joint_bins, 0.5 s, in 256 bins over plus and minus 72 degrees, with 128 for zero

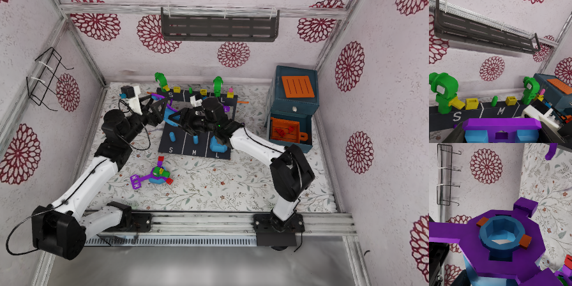R joints 41 101 74 7 -31 70, 331 103 256, 27 91 -31, 9 -34 -93, 57. L joints -16 64 45 18 15 -19, 359 156 347, 86 -52 0, -49 -81 32, 64. Camera -150 -33 972, 48 -1 -88, 0 -100 2

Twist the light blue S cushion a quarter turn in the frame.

128 128 128 127 128 128 47 127 128 128 128 128 129 61
